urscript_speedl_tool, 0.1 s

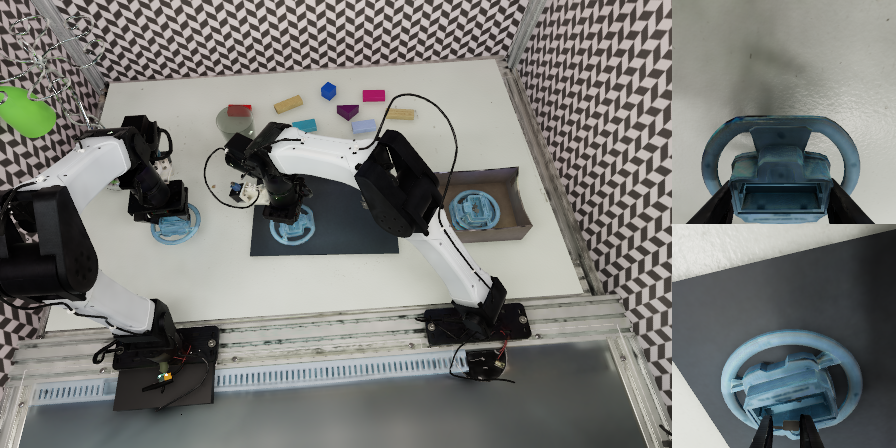R -117 794 430, 2 100 -1, 19 0 98, 15. L -363 764 416, 0 100 0, 99 0 13, 59. Camera 836, -2 89 46, 100 2 0

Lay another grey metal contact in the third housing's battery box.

speedl(in_tool([0.000, 0.000, 0.000, 0.00, 0.00, 0.00]), a=5) # right
rq_move(229) # right
speedl(in_tool([0.000, 0.000, 0.000, 0.00, 0.00, 0.00]), a=5) # left
rq_move(113) # left
